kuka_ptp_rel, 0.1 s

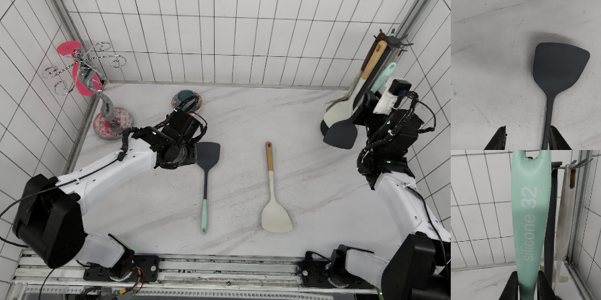R joints -10 68 43 26 -5 4, 408 -362 319, 100 -9 1, -9 -99 -7, 13. L joints -33 83 61 -44 -12 -42, 303 151 133, 45 -5 -89, 17 -98 14, 35. Camera -126 30 850, 54 -1 -84, 2 -100 2

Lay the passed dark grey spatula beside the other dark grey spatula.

R: PTP_REL {A1 2.23, A2 -0.62, A3 -1.48, A4 1.43, A5 3.08, A6 3.65}
R: GRIP(0.0)
L: PTP_REL {A1 -0.35, A2 0.56, A3 0.51, A4 2.55, A5 1.29, A6 -2.88}
L: GRIP(36.2)
